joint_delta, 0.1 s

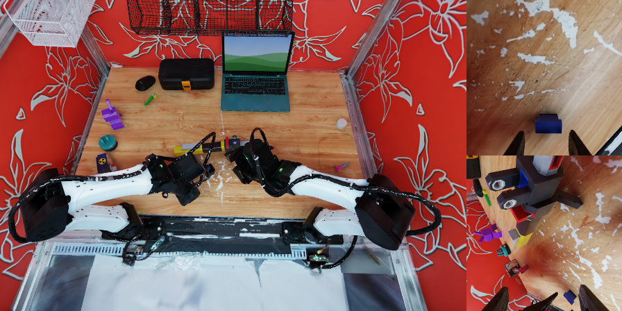R joints 52 72 33 0 -1 97, 214 -26 102, 46 62 -64, -49 -42 -76, 62. L joints -57 71 37 -41 -1 -1, 125 110 40, 15 -21 -97, -83 -56 -1, 41. Camera -154 -33 869, 46 0 -89, 2 -100 1

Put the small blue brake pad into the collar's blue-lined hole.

R500500500500500500501 L499522489530502500501
